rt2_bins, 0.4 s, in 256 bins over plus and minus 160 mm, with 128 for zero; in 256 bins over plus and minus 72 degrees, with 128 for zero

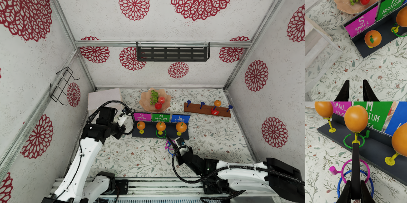R 187 -65 88, 73 46 -50, 53 -85 0, 14. L 255 240 217, 53 -21 -82, -56 -81 -16, 21. Camera -115 75 894, 63 -1 -78, 0 -100 0

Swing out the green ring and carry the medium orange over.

0 122 112 128 128 128 128 255 128 128 128 128 128 128 197
